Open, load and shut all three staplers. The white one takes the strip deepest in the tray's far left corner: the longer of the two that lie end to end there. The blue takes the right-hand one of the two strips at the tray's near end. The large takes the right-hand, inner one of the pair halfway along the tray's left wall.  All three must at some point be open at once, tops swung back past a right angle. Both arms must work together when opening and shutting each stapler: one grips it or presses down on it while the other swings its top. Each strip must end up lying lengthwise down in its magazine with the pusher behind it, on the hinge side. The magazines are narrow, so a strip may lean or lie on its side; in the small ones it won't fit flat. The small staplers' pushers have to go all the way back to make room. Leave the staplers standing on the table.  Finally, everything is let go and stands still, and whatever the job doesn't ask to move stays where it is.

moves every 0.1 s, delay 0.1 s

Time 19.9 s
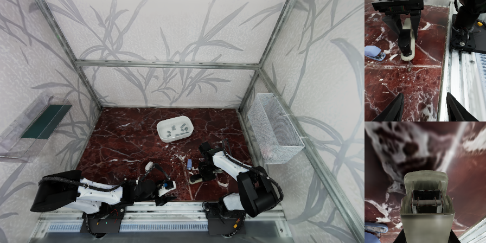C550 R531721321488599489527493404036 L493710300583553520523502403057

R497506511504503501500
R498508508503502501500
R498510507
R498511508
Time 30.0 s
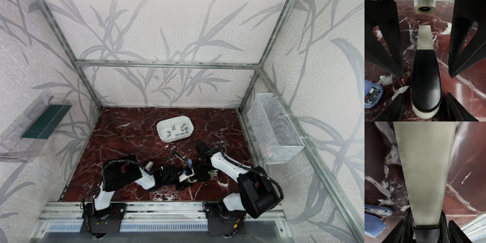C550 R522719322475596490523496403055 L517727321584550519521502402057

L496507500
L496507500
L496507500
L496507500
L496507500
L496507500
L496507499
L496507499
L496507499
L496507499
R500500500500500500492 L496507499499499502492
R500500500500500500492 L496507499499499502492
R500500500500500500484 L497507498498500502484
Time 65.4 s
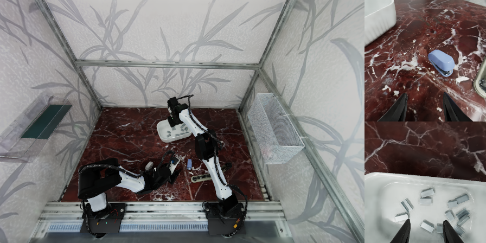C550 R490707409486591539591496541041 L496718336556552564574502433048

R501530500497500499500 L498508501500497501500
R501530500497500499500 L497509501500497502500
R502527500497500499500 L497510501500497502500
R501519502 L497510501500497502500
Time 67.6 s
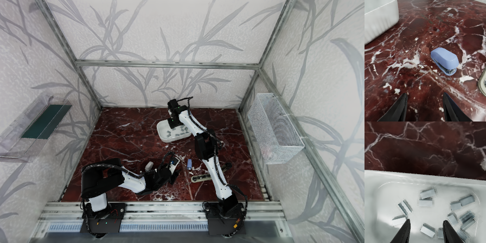C550 R490712409486592538591497541041 L496720336554552566576503435048

R501510500
R501509500
R501508501
R501509500
R501511501
R500514502
R500515502
R500518502
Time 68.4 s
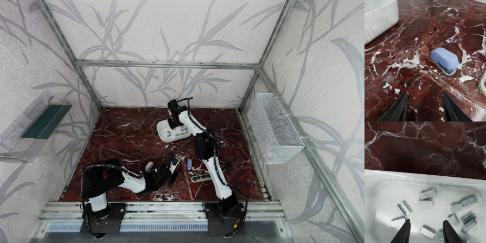C550 R490713409486592537591497541041 L496720336554552566576503435048

R499519502
R500518501
R500521501
R500522500
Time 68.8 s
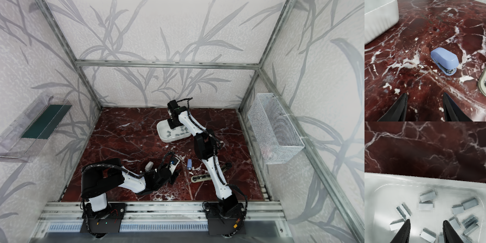C550 R489714410486592538591497541041 L496720336554552566576503435048

R500521500
R500523500
R499523500
R499522500
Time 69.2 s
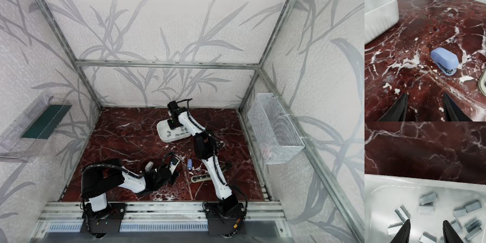C550 R489716410486592538591497541041 L496720336554552566576503435048

R499522500498501499500
R499522500
R500521499
R500519499
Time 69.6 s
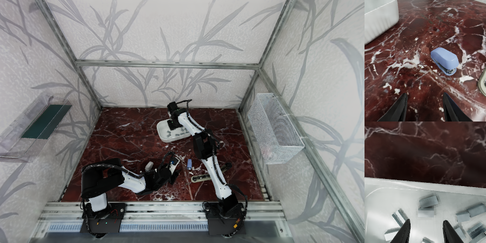C550 R489719411486592538591497541041 L496720336554552566576503435048

R500518499
R500518499
R500519498
R501521497
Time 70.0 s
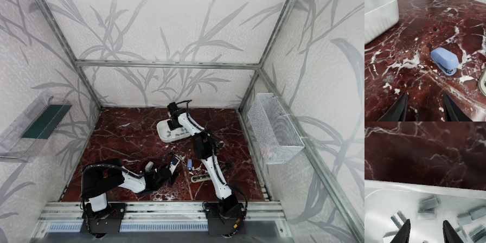C550 R489720411486591538591497541041 L496720336554552566576503435048

R501521497
R500520498
R500519499
R500519498
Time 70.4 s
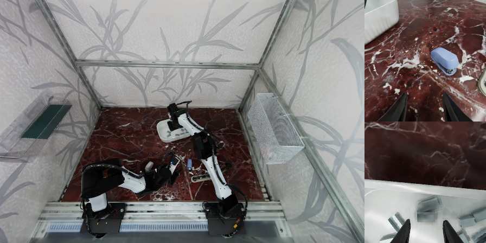C550 R489722411486592538591497541041 L496720336554552566576503435048

R501520497
R501520497
R500519498
R500517498
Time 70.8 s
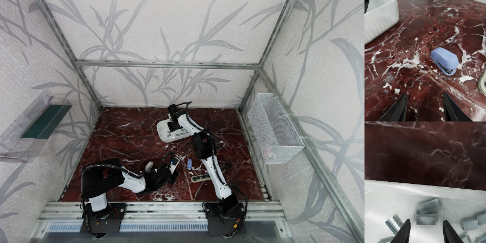C550 R489724411486592538591497541041 L496720336554552566576503435048

R500516498
R501516497
R501515497
R501515497
R501515497
R501515497
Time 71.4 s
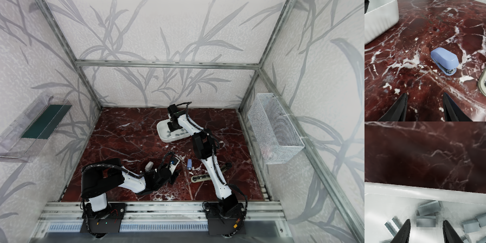C550 R489724411486591538591497541041 L496720336554552566576503435048

R501513497
R500510498
R500509498
R500509498
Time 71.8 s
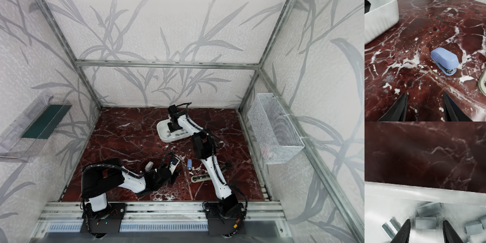C550 R489725411486592537591497541041 L496720336554552566576503435048

R500509498
R500509498
R500509498
R501508498
R501508498
R501508498
R501508498
R501508498
R501508497
R500500500500500500500
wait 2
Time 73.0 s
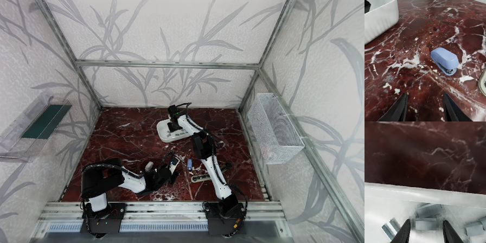C550 R489726411486592538591497541041 L496720336554552566576503435048

hold
R500500500500500500495
R500500500500500500495
R500501500500500500494
R500500500500500500494
R500500500500500500494
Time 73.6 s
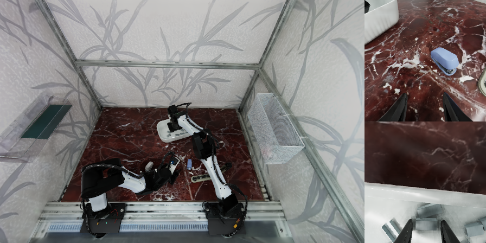C550 R489726411486592538591497541034 L496720336554552566576503435048

R500500500500500500494
R500500500500500500494
R500500500500500500494
R500500500500500500494
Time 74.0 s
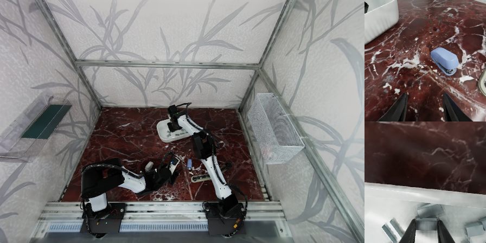C550 R489726411486592538591497541026 L496720336554552566576503435048

R500500500500500500494
R501500500500500500495
R500500500500500500495
R500500500500500500507
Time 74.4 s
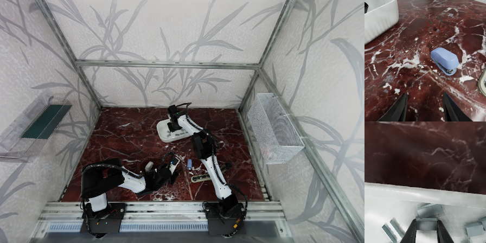C550 R489726411486592538591497541025 L496720336554552566576503435048

R501500500
R500500500
hold
R501495499 L496494500
R502489497 L491487500
R502482496 L480489500
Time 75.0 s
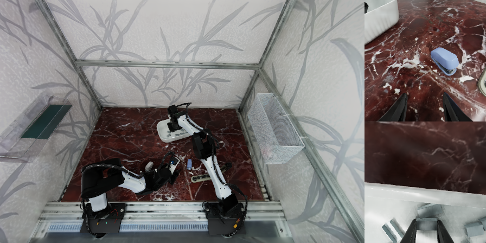C550 R489726411486592538591497541025 L496720336554552566576503435048

R503475495 L470495499
R504466493 L469509499
R505456491 L476516499
R506444489502500501500 L489508499
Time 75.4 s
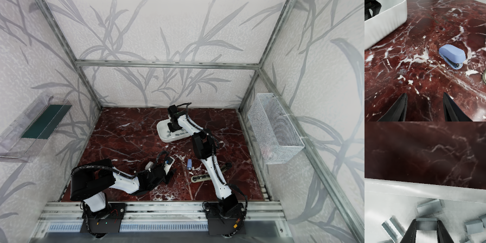C550 R489726410487593536591497541025 L488719336553553566577503436048

R505433490506501502500 L496503500
R507428484511502505500 L498502500
R511433476514503506500 L498504500
R511447479513503506500 L496506499
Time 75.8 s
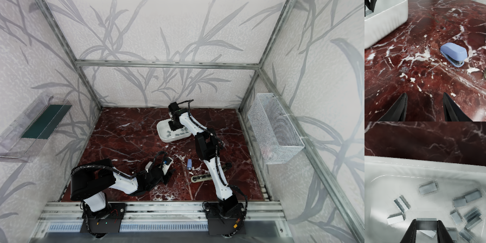C550 R492714404487592536591497541025 L487719336555551566576502436048

R508455483517503507500 L496506499
R506464482519503508500 L496506499
R509470472519504508500 L496506499
R508469473521504509500 L496506499
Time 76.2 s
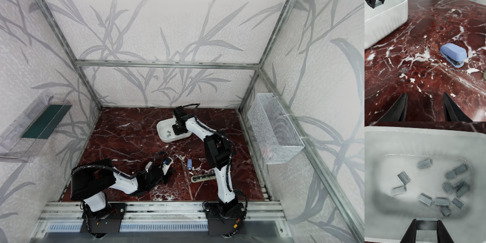C550 R499709392485589543592497538025 L487719336555551566576502436048

R506467478523505510500 L496506499
R507470479523505510500 L496506500
R502472492519505508500 L497504500
R503475491517505507500
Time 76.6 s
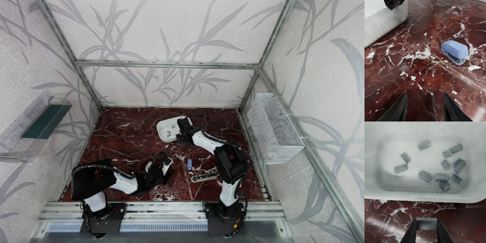C550 R504708379483583553593496536025 L487720336555552566576502435048

R505478487517506507500
R511483474515506506500
R507480484513505505500
R506478487512505505500
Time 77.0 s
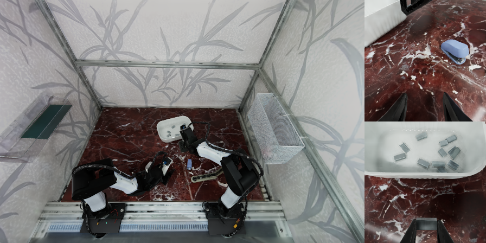C550 R507709369483578560594496533025 L486720336555552566576502435048

R508480484510506505500
R514487471508506504500
R509486480507505503500
R510487480505506502500
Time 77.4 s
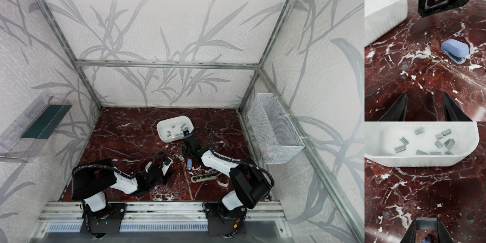C550 R510708362484575563595496530025 L486720336555552566576502435048

R512490477502506501500
R518495466498507500500
R515495474499506500500
R516498473496506499500
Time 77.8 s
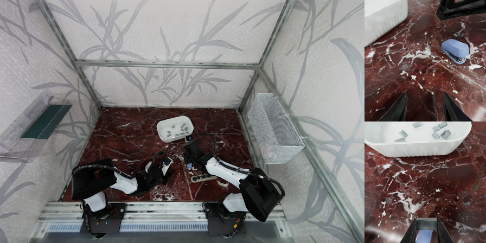C550 R513707353485575564596497527025 L486720336555552566576502435048

R519502469493506497500
R522504460490506496500
R518501470493506497500
R520504468492506496500
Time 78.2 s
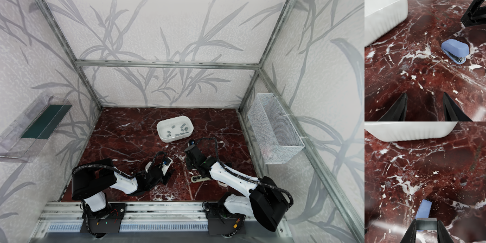C550 R517707343488580559597498524025 L486720336555552566576502435048

R522507465490506496500
R524509458488506495500
R520505468491505496500
R518508471491504496500
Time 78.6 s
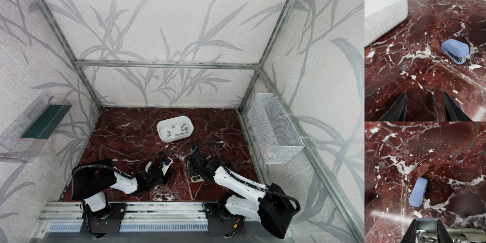C550 R521709333492585551598497520025 L486720336555552566576502435048

R517511473491504496500
R516512473491503497500
R513509476492503498500
R510506481494502499500
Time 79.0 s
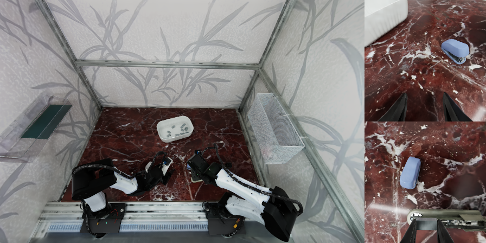C550 R526712326496590544598496517025 L486720336555552566576502435048

R506507486496501499500
R505509490
R504509492
R502508494
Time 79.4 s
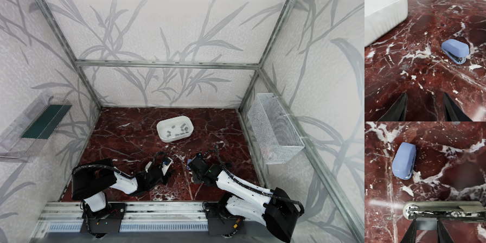C550 R528715322498592540599495516025 L486720336555552566576502435048

R500507497
R499507498
R498504499501501502500
R498501500
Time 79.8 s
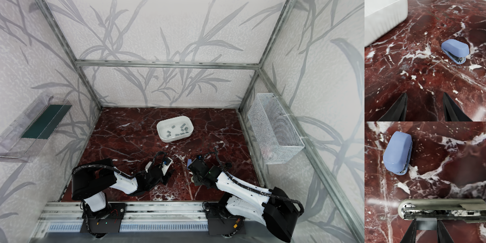C550 R529718321499592539599494516025 L486720336555552566576502435048

R497499501
R498499500
hold
hold
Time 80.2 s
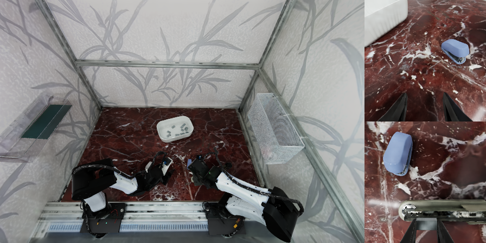C550 R528718321498592539599495515025 L486720336555552566576502435048

hold
R499502499
R498505499
R498507500
R497508501
R498505501
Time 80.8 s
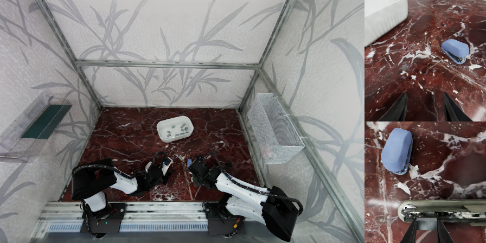C550 R528719321498592539599495515025 L486720336555552566576502435048

R498502501
R498499501
R498499501
hold
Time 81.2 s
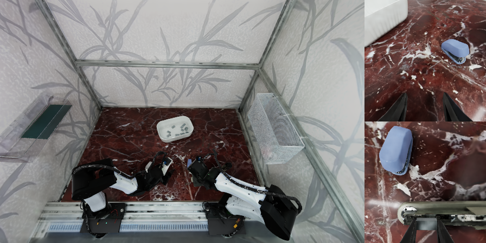C550 R528721321498592539599496515025 L486720336555552566576502435048

hold
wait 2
R500500500500499500514
R500500501500499500512
R500500501500499500507
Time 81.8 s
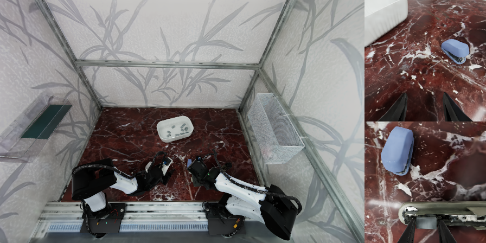C550 R527720321498592540599496515033 L486720336555552566576503435048

R501500500
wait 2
R501495500
R501490500
R501480500
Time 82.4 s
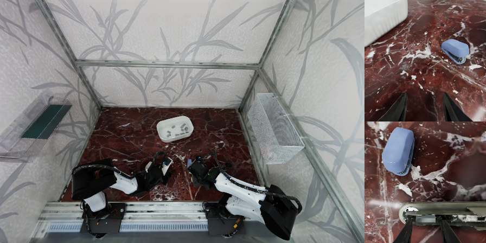C550 R527720321497592540599496515037 L486720336555552566576503435048

R500471501
R499473502
R500483500
R503494498
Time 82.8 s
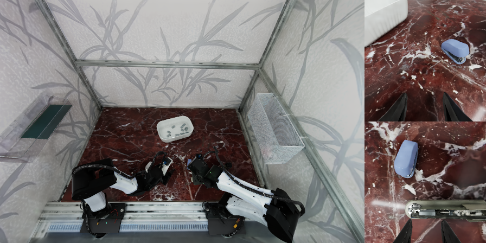C550 R526714321496591541599497515037 L486720336555552566576503435048

R503496499
R501495500
R500495501
R500494501
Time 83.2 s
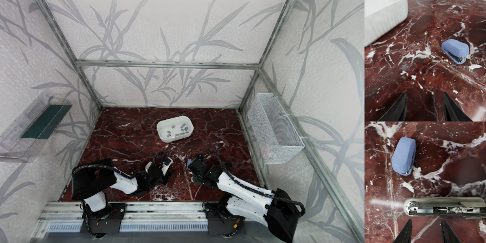C550 R527714321497592539599496515037 L486720336555552566576503435048

R500494502
R499494502
R499494502
R499494502
R499494502
R499494502
R499494501
R499494502
R499494502
R499494502
R499494502
R499494502
R498494502
R498495502
R498495502
R499495502
R499495502
R499495502
R497485505498501500500
R495475508495502499500
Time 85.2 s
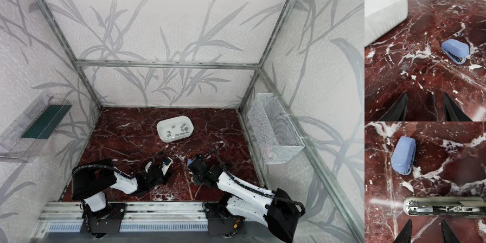C550 R527714320498592539599496516037 L486720336555552566576503435048

R491474517489504498500
R490482520483506497500
R491492520478506496514
R491497516476506497514
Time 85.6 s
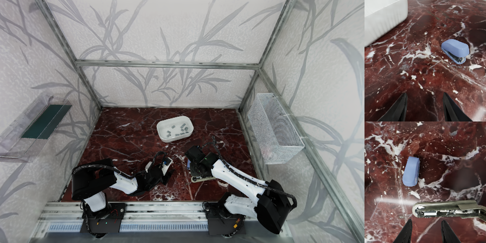C550 R523706328501595530599496509039 L486720336555552566576503435048

R490496514475506499508
R490496513475506499500
R491498512474506499500
R492500511473506500500
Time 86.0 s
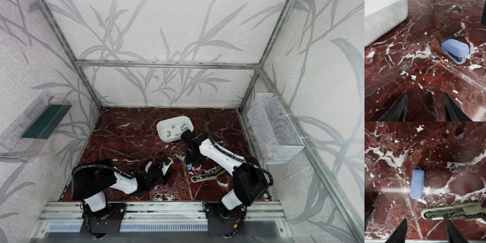C550 R519704338503600508600496501050 L486720336555552566576503435048

R493503508474506500500
R495504504477505500500
R497505498479504500500
R499503494483503500500
